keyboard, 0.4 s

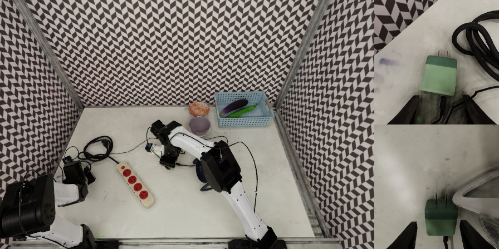R -86 839 464, -8 100 2, 28 1 96, 58. L -493 862 412, -44 67 60, 81 -1 59, 57. Camera 875, -1 77 64, 100 1 0

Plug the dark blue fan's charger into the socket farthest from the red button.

R> a1 f7 w1 L> d9 r22 s16
